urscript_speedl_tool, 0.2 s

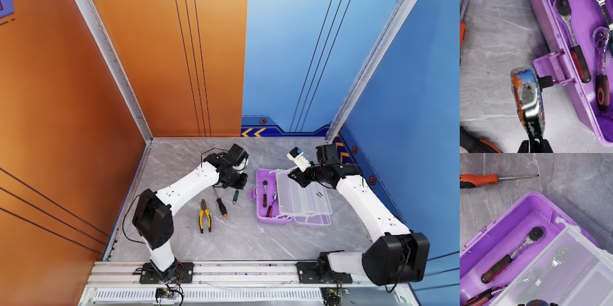R 264 675 457, -45 75 48, 76 5 64, 16. L 41 707 432, 35 91 24, 86 -20 -48, 8. Camera 880, 0 76 65, 100 0 0

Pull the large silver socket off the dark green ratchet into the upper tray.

speedl(in_tool([-0.111, 0.209, -0.054, -0.31, -0.68, 0.28]), a=5) # right
rq_move(255) # right
speedl(in_tool([0.055, 0.171, 0.051, 0.33, 0.02, -0.26]), a=5) # left
rq_move(255) # left
